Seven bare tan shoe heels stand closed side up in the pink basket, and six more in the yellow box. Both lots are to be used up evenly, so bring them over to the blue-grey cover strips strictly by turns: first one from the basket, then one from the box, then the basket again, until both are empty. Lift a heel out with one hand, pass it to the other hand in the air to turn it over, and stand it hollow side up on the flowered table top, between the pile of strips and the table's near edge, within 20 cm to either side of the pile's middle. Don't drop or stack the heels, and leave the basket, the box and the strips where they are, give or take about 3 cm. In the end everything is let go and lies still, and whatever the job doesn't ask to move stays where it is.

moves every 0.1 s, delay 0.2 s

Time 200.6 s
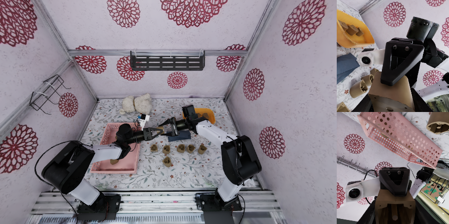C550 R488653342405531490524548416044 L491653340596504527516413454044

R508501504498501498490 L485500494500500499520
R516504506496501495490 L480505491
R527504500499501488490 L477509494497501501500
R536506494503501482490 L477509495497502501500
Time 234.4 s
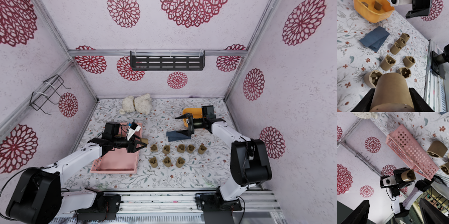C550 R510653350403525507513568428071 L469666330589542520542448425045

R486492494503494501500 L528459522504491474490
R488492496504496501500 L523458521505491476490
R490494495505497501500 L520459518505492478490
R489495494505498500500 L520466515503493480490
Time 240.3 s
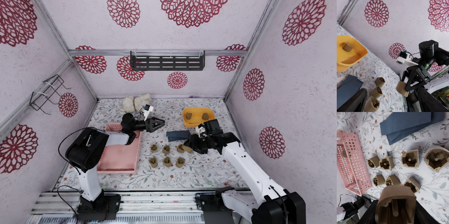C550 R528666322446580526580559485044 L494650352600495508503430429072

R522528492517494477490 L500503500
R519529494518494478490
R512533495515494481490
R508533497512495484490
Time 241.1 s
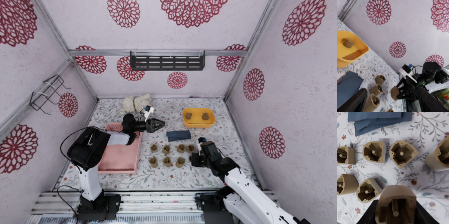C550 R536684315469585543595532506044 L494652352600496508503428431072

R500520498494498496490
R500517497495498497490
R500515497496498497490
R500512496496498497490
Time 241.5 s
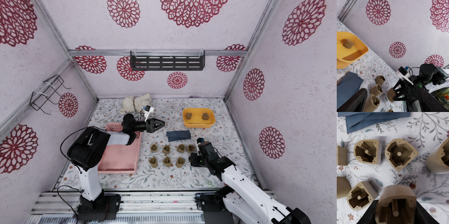C550 R536689315471587540596529506044 L494652352600496508502428431072

R500512497496499497490
R501512497496499498490
R501514497495499498490
R502513496495499498490
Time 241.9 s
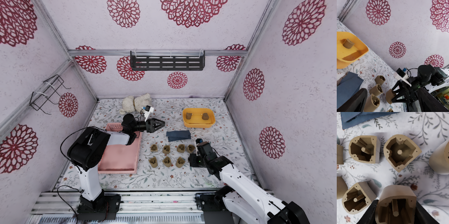C550 R535691315472588539596528507044 L494652352600496508502428431072

R501510496496499498490
R501507496497499498490
R502506496497500499490
R502506495497500498490
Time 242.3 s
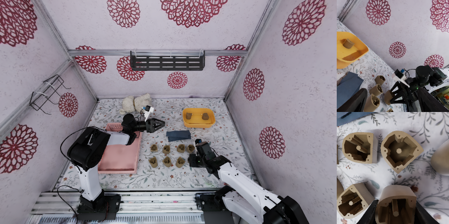C550 R535693315472588538596528506044 L494652352600496508502428431072

R502506495497500498490
R502505496497499498490
R502504496
R502503497
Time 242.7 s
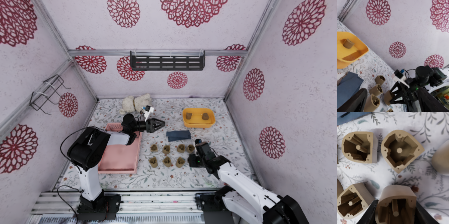C550 R535693315473589537596527506044 L494652352600496508502428431072

R502501497
R502501498
R501501498
hold
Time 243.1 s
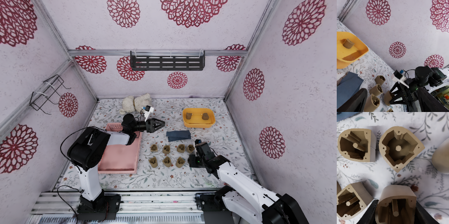C550 R535694314473590535596526506044 L494652352600496508502428431072

hold
hold
hold
R500506499500500500507
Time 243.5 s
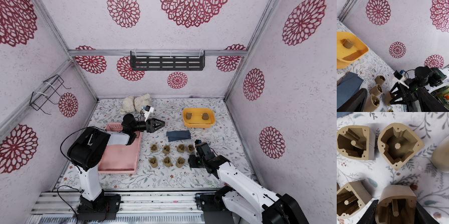C550 R536694314474590535596526506044 L494652352600496508502428431072

R501512498499500500500
R502507500500501500516
R501496506502502501516
R500492504502501502510
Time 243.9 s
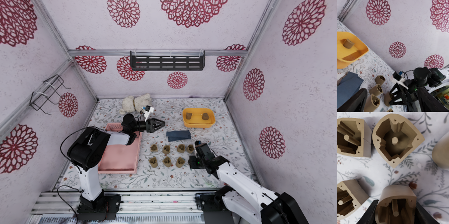C550 R536696313474591533597525506049 L494652352600496508502428431072

R499489502502501503500
R501480501504501504500
R502473500505500505500
R502463503509500506500
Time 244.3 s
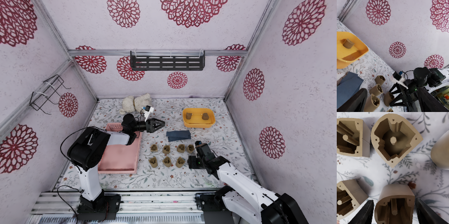C550 R537695313474590535596526506059 L494652352600496508502428431072

R500457505511499507500
R499462518508498505508
R499471530504498502508
R498481529
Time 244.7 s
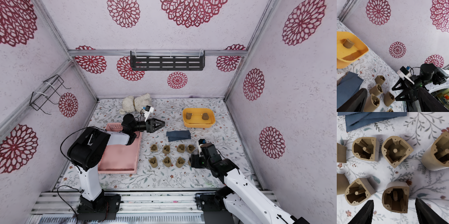C550 R538683315469584545595530508062 L494652352600496508502428431072

R498488532500496499500
R499485537502495498500
R499481546503495498500
R499483548502495497500
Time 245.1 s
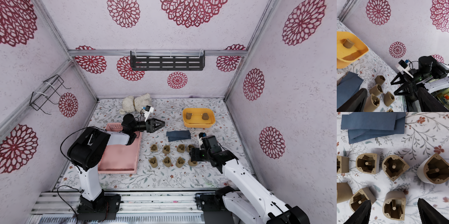C550 R539682323473587540596527507066 L494652352600496508502428431072

R500486547502496497500
R502487547501496496500
R503488547501496496500
R504489547501496495500
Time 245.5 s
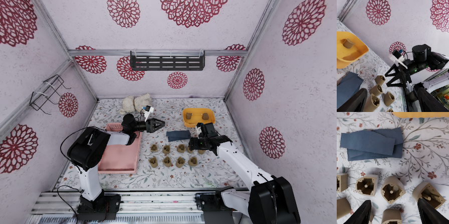C550 R539679338476589539597522510066 L494652352600496508502428431072

R504491545500496495500
R504492543499497495500
R505493543499497495500
R506494543498497494500
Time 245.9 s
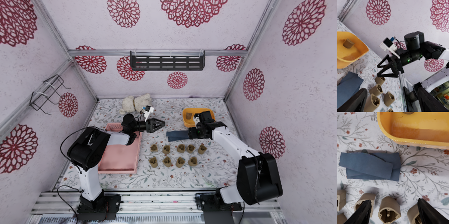C550 R539677353478590537597518514066 L494652352600496508502428431072

R507496542498497494500
R507497542497497494500
R507499540497498494500
R507500540496498494500
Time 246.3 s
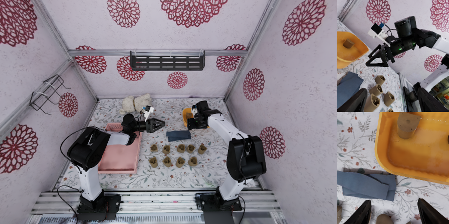C550 R540676368482592536598513518066 L494652352600496508502428431072

R507501539496498494500
R508503538496498494500
R508505538496498494500
R508506536497498495500
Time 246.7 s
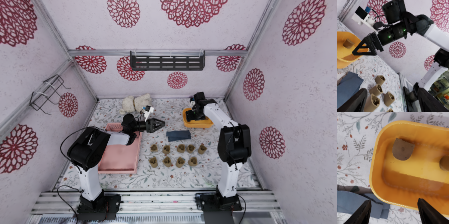C550 R540675383486593534598508520066 L494652352600496508502428431072

R507506525497498496500
R507509519497498496500
R506510516497499497500
R505510519499499497500
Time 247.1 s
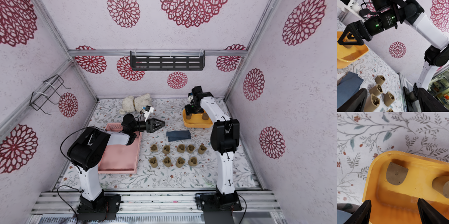C550 R540677394489594533597504523066 L494652352600496508502428431072

R506511516
R506509511
R504509507
R502510503
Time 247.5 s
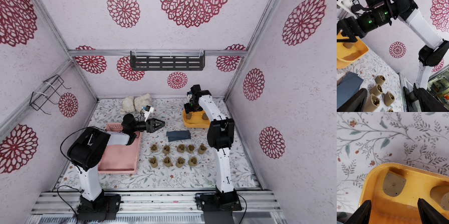C550 R540679400490594533597501525066 L494652352600496508502428431072

R501511502499500499500
R500513502
R498516502
R497517502500499500500
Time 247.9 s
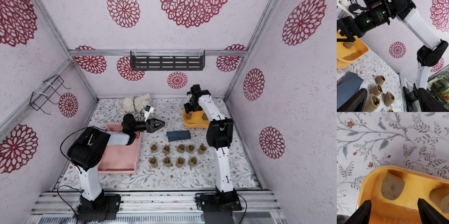C550 R540680400491594533597501525066 L494652352600496508502428431072

R497513503
R498508504
R498502506
R498501505
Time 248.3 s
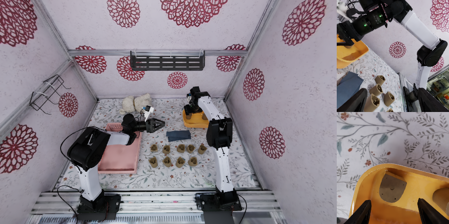C550 R540684399491595531597501525066 L494652352600496508502428431072

R499502504
R499502502
R499503500
R499503499
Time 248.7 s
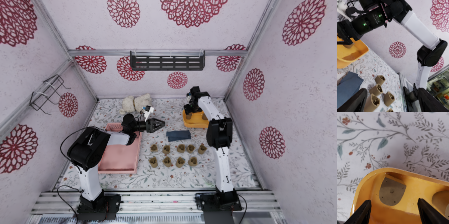C550 R540683401491594534597500525066 L494652352600496508502428431072

R500503499
R500503499
R500502499
R500502499
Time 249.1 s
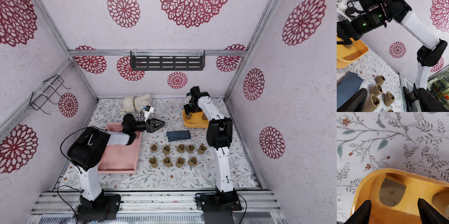C550 R540684401491594534597500525066 L494652352600496508502428431072

R500502499
R500502499
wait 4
R496510500
R491520501500499500500
R491526502
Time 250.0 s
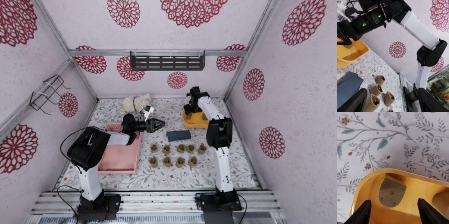C550 R540684401491594533597500525066 L494652352600496508502428431072

R491526505
R494522507502500500496
R496518508
R497514507502500500492
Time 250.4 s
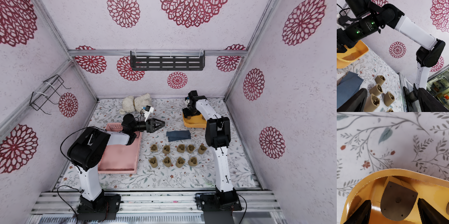C550 R538694400491595530596501527065 L494652352600496508502428431072

R497512505501500500495
R497507504501500500470
R498502504502500500472
R498494502502500500482
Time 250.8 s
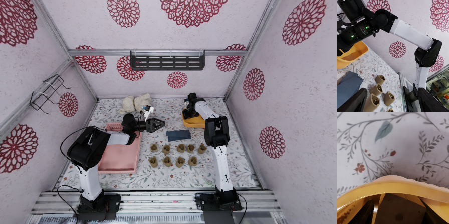C550 R539699400492595530596500526048 L494652352600496508502428431072

R498488500502500501483
R498477497502500501483
R499467494
R501452495505500502490
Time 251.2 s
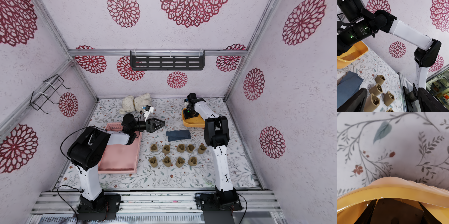C550 R539699401492595530596500526048 L494652352600496508502428431072

R502438498507501503490
R502433502509501504490
R492441493505502511490
R486452483499503518490
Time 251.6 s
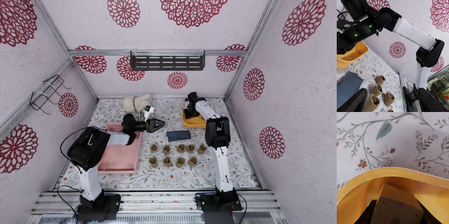C550 R539692399491595531596500526048 L494652352600496508502428431072

R482456476496505524490
R481457474495507528490
R480456475496508530490
R478453478497508530490
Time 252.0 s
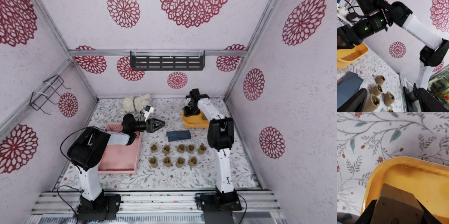C550 R535684394477593528596517522048 L494652352600496508502428431072

R476452480498508531490
R475451481499508531490
R476452481499508531490
R476452481499508531490
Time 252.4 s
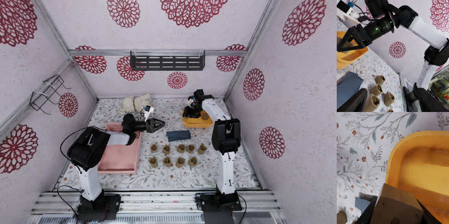C550 R530679385456587522590542510048 L494652352600496508502428431072

R476451483500507531490
R476451483500507531490
R474451482501506531490
R472450481501505531490
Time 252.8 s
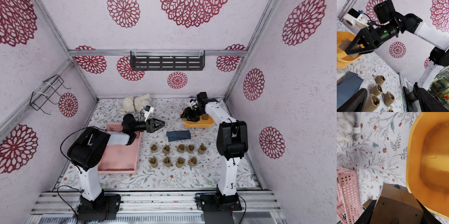C550 R524673377438576520577564498048 L494652352600496508502428431072

R473450480500505531490
R474450480500506531490
R475452479499506531490
R476452478499506531490
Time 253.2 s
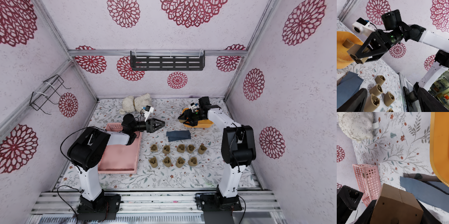C550 R519668369423560521558580485048 L494652352600496508502428431072

R475452480500506530490 L504500499
R476452482501505529490 L507500498
R481454489504503523490 L507500498
R484455493505502520490 L507500499
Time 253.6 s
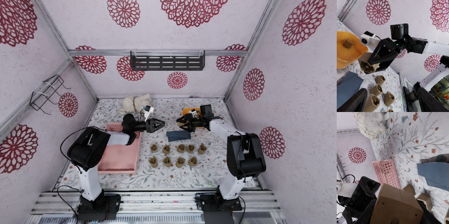C550 R513665360413542524534589470048 L494652352600496508502428431072

R486457493506502517490 L508499499
R487461490506501515490 L508499500
R488463490507500513490 L507499501
R490464492507500512490 L506498502
